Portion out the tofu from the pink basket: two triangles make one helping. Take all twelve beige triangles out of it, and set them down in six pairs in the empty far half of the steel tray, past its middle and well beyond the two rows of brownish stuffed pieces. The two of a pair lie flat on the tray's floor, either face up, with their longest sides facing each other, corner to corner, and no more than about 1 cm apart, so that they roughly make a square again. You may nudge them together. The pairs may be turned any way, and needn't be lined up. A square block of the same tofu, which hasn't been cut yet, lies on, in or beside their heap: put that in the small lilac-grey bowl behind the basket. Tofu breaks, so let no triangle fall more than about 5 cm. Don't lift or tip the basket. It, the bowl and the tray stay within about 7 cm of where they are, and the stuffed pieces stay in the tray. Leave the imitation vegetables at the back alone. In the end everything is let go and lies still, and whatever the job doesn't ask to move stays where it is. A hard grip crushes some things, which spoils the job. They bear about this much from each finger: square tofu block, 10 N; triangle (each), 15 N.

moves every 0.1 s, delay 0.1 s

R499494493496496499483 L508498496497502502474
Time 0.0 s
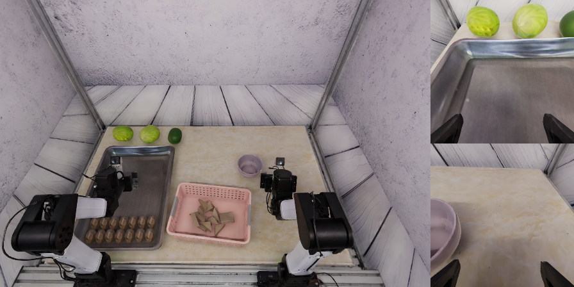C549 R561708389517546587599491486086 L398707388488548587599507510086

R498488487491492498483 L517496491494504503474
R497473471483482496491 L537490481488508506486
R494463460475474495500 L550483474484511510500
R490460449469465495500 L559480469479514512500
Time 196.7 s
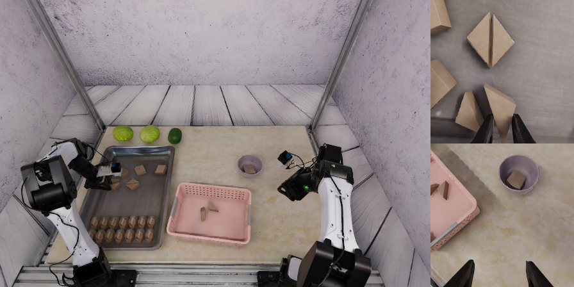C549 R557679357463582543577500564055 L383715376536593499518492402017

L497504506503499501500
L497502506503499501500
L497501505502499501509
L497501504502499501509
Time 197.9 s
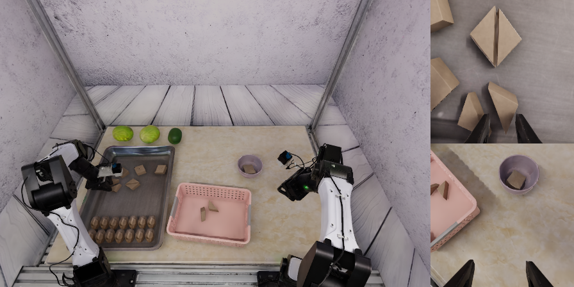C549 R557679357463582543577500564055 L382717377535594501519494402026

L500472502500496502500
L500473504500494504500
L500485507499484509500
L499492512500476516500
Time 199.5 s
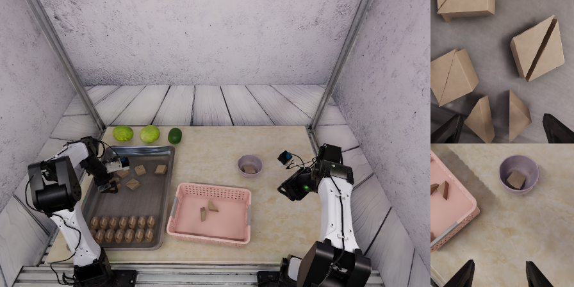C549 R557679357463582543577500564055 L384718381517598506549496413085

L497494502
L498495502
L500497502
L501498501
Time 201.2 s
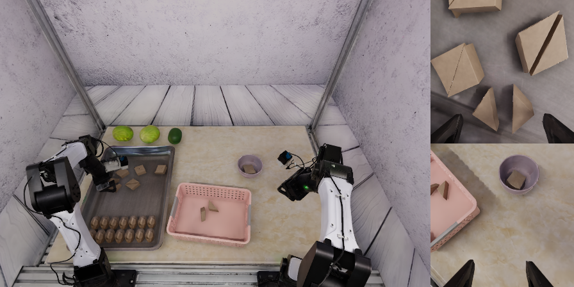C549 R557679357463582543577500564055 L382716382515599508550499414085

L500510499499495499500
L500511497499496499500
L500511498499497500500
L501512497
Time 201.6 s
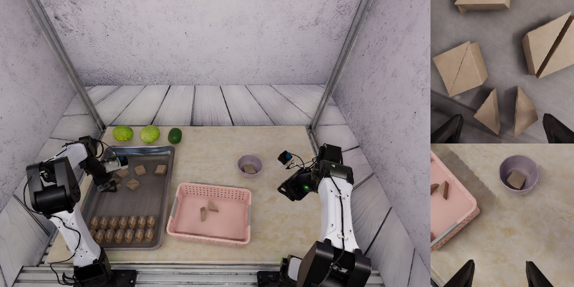C549 R557679357463582543577500564055 L382718382514599509554500416085

L501510497
L501510497
L501509497
L501508497
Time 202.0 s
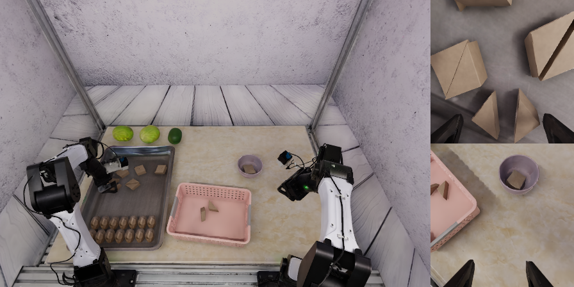C549 R557679357463582543577500564055 L382719382514598510555501416085

L501507497
L501507497
L501507497
L502507496
L502507496
L501506497
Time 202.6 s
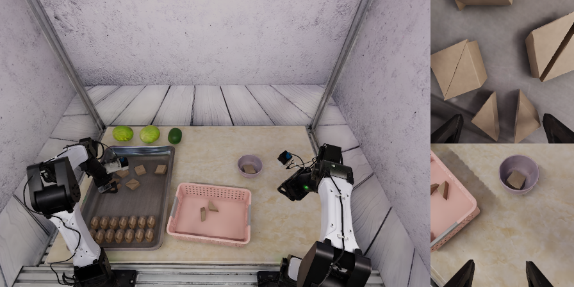C549 R557679357463582543577500564055 L382720382514599510555500417085

L501504498
L501504499
L500504499
L500504499
L499504499
L500503499
L499503499
hold
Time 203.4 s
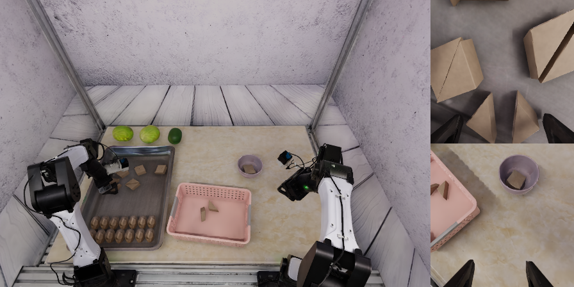C549 R557679357463582543577500564055 L382721381514599509555499417085

hold
L500500500500500500466
L500500500500500500466
L500500500500500500481
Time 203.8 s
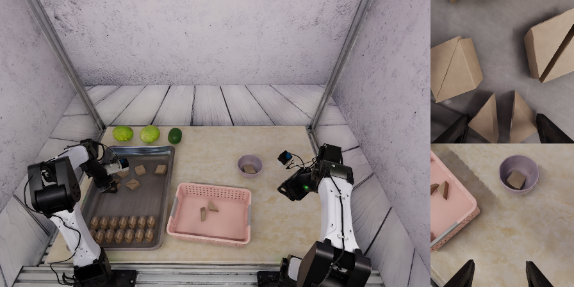C549 R557679357463582543577500564055 L382721381514599509555499417061

hold
hold
hold
L500500499500500500517
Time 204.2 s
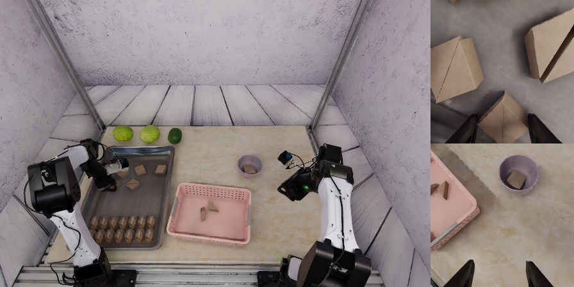C549 R557679357463582543577500564055 L382721382514599509555499417052

L500500499500500500517
L500500500500500500509
hold
hold
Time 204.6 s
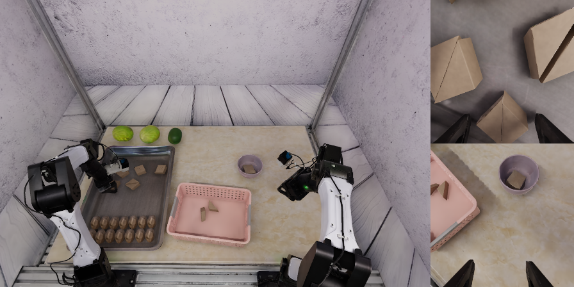C549 R557679357463582543577500564055 L382721381514599508555499417068

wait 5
L500496500
L500492500
L500482500
L501471500
L512462498502496501500
L525457494503493501500
L548456484505486502500
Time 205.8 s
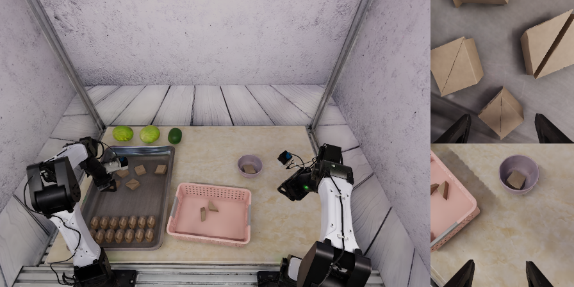C549 R557679357463582543577500564055 L383717381514599508557498418068

L566460476506481503500
L575466472507476503500
L574469478509472503500
L571470482511468502464
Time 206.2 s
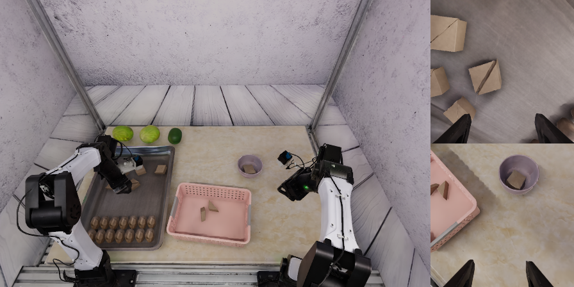C549 R557679357463582543577500564055 L409706371509599512567503426068

L569471483512466502464
L568473482513465501481
L568474481513464500500
L567481480513463499500
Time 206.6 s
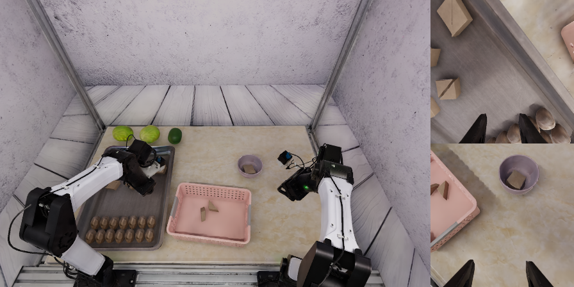C549 R557679357463582543577500564055 L433700364503598521580510440033

L566484480514463499500
L568485484516463498500
L569489486516463497500
L566495486516463497500
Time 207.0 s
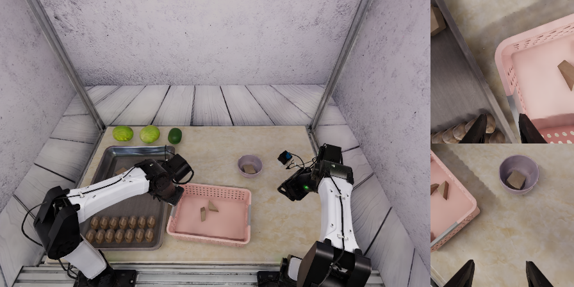C549 R557679357463582543577500564055 L459698354496595530592516463033

L563498486516464496500
L551515490517466496500
L539530493517468496500
L519534500514474497500
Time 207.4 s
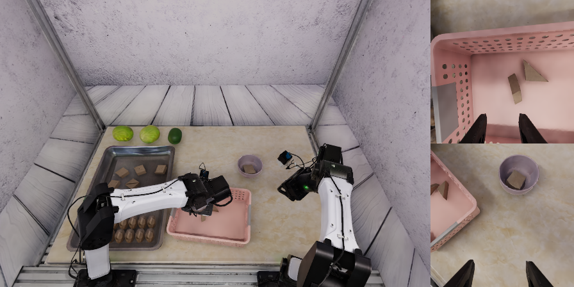C549 R557679357463582543577500564055 L482703347489591539598516490033

L511528508513480496500
L505511514511487494500
L501503514509492495500
L499500511507496498500
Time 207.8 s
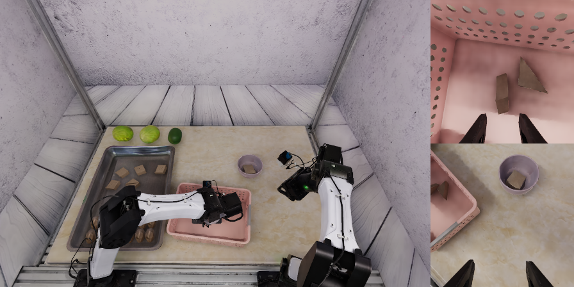C549 R557679357463582543577500564055 L486713346483589543599515509033

L498498509506497500500
L497497509505498500500
L497497508504498501500
L496497507504499501500
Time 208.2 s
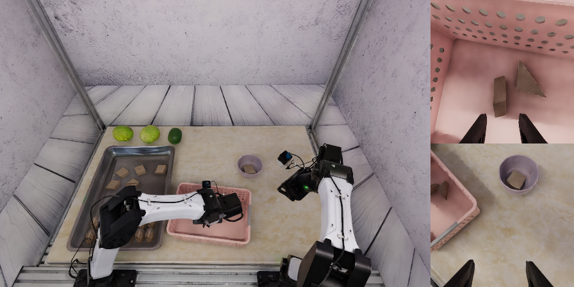C549 R557679357463582543577500564055 L487714346484588544599512511033

L496497507504499501500
L496497506503499501500
L497498504
L498498502
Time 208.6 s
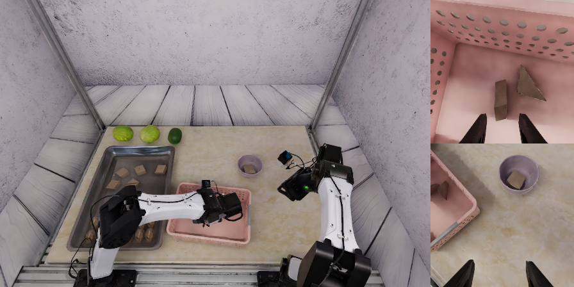C549 R557679357463582543577500564055 L486713348483587546598512512033

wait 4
L500500500
L500501501
L500504503
L499506505
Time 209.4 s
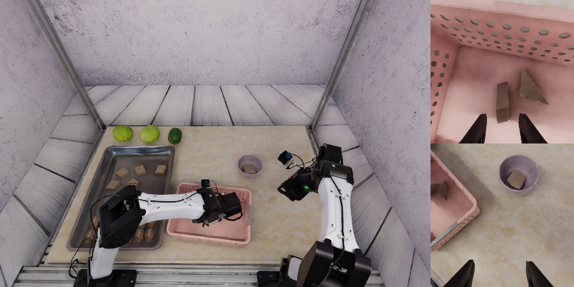C549 R557679357463582543577500564055 L485713348483587547598513513033

L499510506
L500512505500502500500
L500514504
L501515503
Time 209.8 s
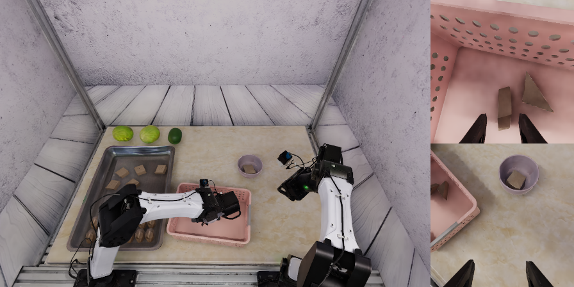C549 R557679357463582543577500564055 L484715350483587547598512514033

L502513502
L502511502
L502508501
L501506501
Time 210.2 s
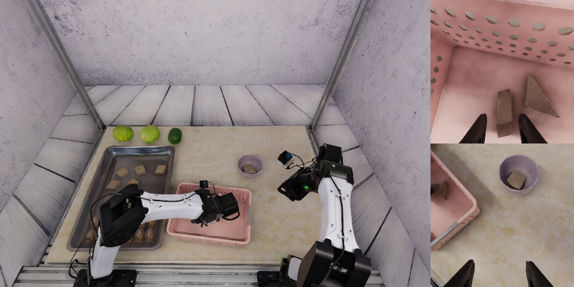C549 R557679357463582543577500564055 L484718350483586547598512513033

L501505501
L501505500
L501505500
L501505500
L501505500
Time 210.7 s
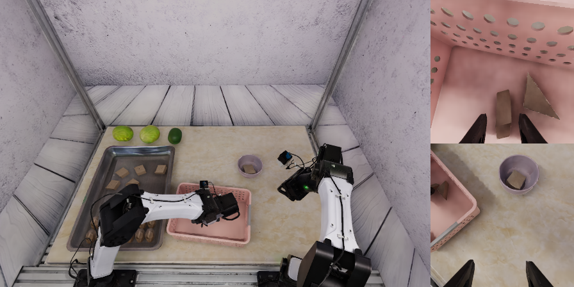C549 R557679357463582543577500564055 L484718350484586548598512513033

L501503500
hold
hold
hold
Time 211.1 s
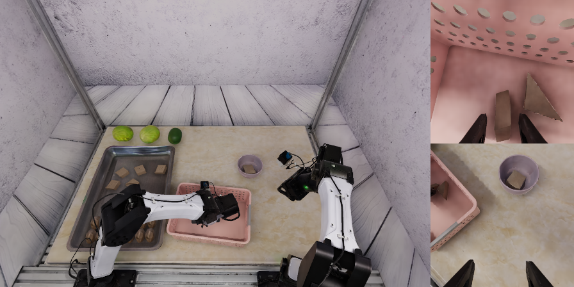C549 R557679357463582543577500564055 L484719350483586547599513512033

L500500500500500500481
L500500500500500500481
L500499500500500500490
hold
